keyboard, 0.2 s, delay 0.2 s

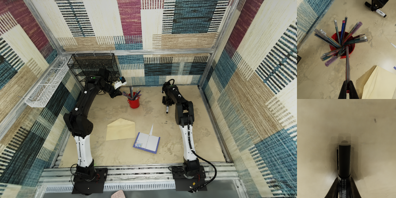R 147 892 649, 3 99 16, 99 0 -16, 16. L -219 674 595, 46 83 32, 54 3 -84, 4. Camera 906, -2 78 63, 100 2 0

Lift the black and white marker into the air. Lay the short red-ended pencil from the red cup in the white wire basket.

R> a22 r47 s35 i2 e4 j10 x16 L> a30 r37 s30 i5 q8 l2 x4
